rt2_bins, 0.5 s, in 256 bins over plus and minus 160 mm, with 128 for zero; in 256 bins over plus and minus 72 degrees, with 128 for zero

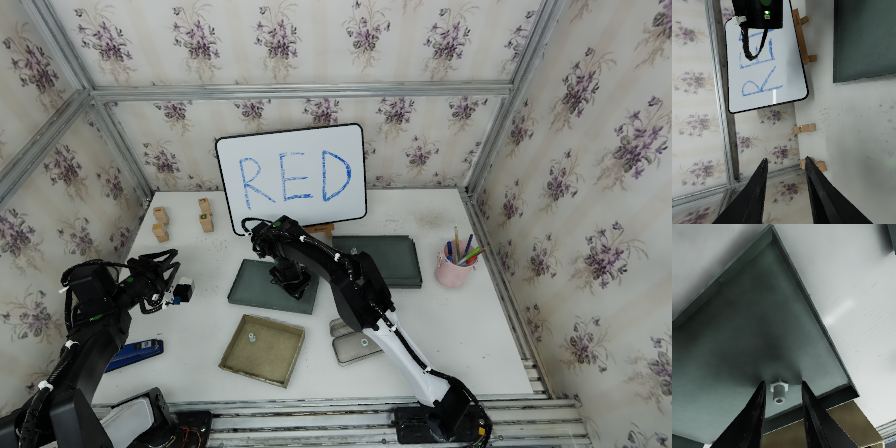R 324 34 23, -6 -6 -100, -70 -71 8, 32. L 326 307 191, 87 -41 -27, -26 10 -96, 34. Camera -146 -66 863, 65 -2 -76, -2 -100 0

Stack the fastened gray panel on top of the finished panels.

0 129 129 155 129 128 145 162 128 128 128 128 128 128 161
